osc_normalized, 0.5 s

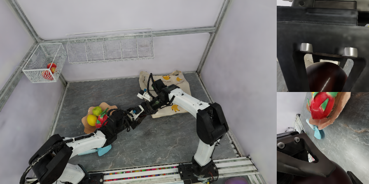R 283 -24 174, -20 82 -54, 42 -43 -80, 73. L 289 -29 177, 57 -78 -25, -82 -52 -25, 53. Camera -121 3 873, 63 -3 -78, -9 -100 -3

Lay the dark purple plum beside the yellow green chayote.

[-0.001, -0.003, 0.003, -0.002, -0.004, -0.004, -0.07, 0.002, 0.000, 0.002, 0.000, 0.000, 0.000, 0.03]
